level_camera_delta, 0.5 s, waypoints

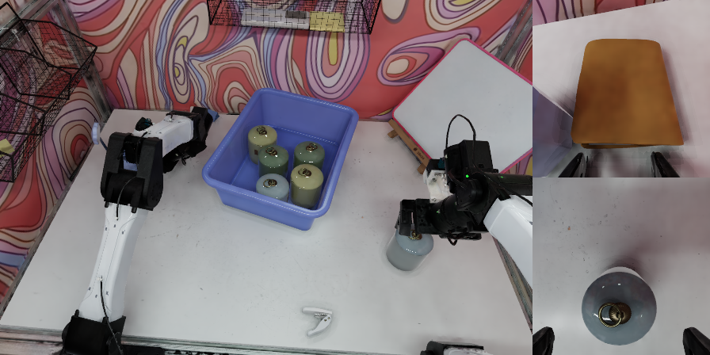R 325 596 367, 2 93 36, 100 0 -7, 93. L -325 722 667, -79 57 20, 29 6 96, 45. Camera 736, 0 77 64, 100 0 0

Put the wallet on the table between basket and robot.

R500500500500500500501 L498502506503500497499
